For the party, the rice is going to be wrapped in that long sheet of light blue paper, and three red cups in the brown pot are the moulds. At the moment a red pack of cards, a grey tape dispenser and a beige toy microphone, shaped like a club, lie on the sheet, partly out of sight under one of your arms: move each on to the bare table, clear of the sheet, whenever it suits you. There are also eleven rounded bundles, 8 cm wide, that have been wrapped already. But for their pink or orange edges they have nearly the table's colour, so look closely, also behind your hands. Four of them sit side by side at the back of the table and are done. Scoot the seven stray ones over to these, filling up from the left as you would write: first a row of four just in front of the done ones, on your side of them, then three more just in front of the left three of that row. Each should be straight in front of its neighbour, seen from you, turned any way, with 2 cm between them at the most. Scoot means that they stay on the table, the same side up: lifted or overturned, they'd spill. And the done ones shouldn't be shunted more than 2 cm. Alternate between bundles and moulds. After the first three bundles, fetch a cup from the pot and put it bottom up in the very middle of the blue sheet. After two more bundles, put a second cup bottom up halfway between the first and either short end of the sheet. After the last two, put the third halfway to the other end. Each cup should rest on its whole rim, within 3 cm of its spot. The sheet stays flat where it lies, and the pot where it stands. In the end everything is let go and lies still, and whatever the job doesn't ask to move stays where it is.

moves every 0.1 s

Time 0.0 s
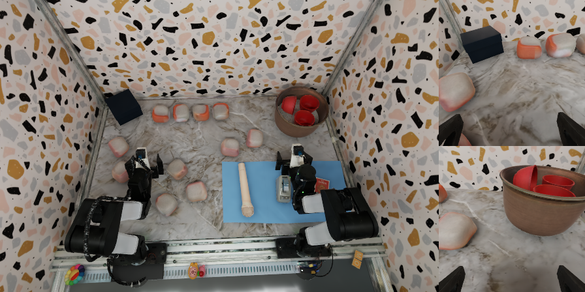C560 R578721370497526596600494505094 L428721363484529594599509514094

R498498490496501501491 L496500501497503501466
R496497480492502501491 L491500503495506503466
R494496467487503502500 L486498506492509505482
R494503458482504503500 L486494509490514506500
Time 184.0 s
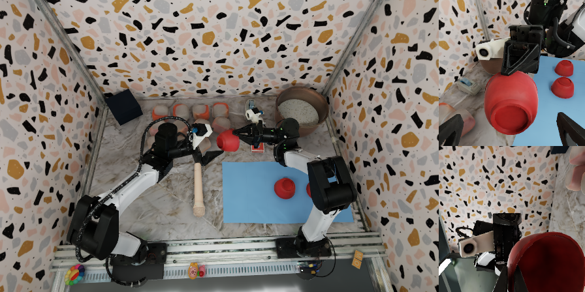C560 R515683368400494503494600498007 L502684361590524537537504407094

L512526508494498505500
L514520508496498503500
L511516506496498503500
L509513505497498502500
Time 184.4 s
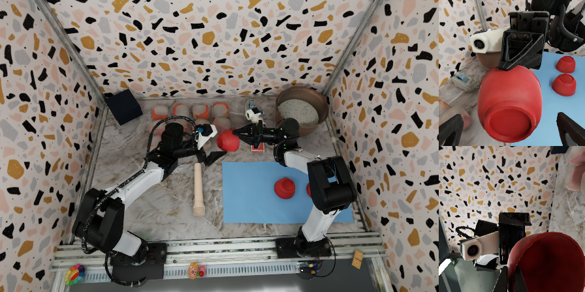C560 R515683368400494503494600498007 L505688362589527537538503407094

L509511506498498501500
L510512506497498501500
L510513506497498501500
L510512506497498501500
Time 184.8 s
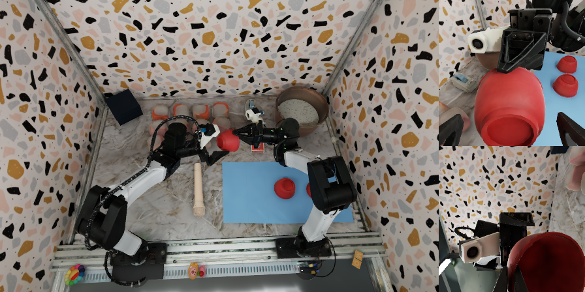C560 R515683368400494503494600498007 L507689363589527537538503407094

L510511506498498501500
L508509505
L506509504
L504509503497498501500
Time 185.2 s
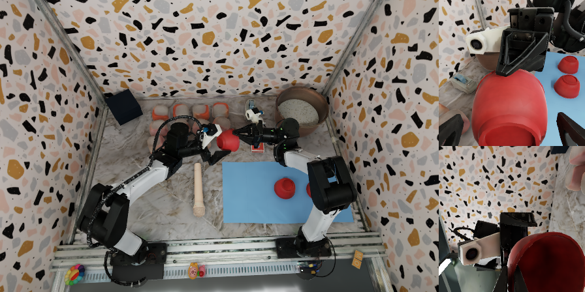C560 R515683368400494503494600498007 L508689363589527537538503407094

L503509503497498501500
L503509503497499501500
L503509503497499501500
L503508502
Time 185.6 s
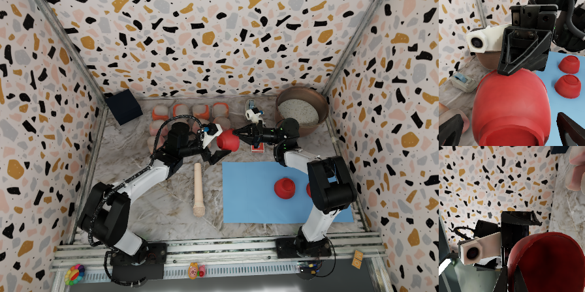C560 R515683368400494503494600498007 L509691364588528537538502408094

L502506501
L501502500
hold
hold
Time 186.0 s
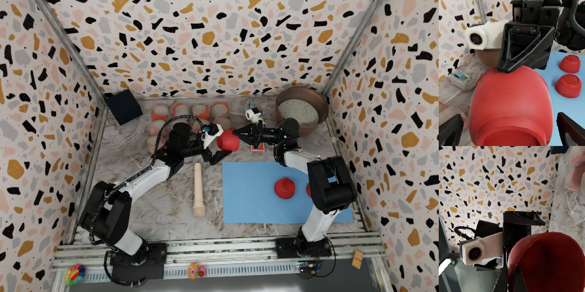C560 R515683368400494503494600498007 L509692364588529538539501408094

hold
L500500500500500500495
L500500500500500500495
L500500500500500500493
L500500500500500500493
